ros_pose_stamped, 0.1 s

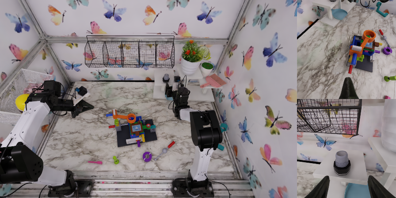R 553 -229 215, 98 17 -5, 17 -99 0, 63. L 323 218 265, 35 -73 -59, -90 -44 1, 0. Camera -125 -75 881, 63 -1 -77, 0 -100 1
right_pose: {position: {x: 0.5528, y: -0.2295, z: 0.2150}, orientation: {x: -0.723, y: -0.062, z: -0.686, w: 0.057}}
right_gripper: {position: 0.0628}
left_pose: {position: {x: 0.3233, y: 0.2177, z: 0.2650}, orientation: {x: 0.757, y: -0.471, z: 0.381, w: 0.246}}
left_gripper: {position: 0.0000}

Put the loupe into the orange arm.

right_pose: {position: {x: 0.5732, y: -0.2157, z: 0.2086}, orientation: {x: -0.710, y: -0.077, z: -0.697, w: 0.062}}
right_gripper: {position: 0.0626}
left_pose: {position: {x: 0.3188, y: 0.2145, z: 0.2701}, orientation: {x: 0.750, y: -0.476, z: 0.386, w: 0.250}}
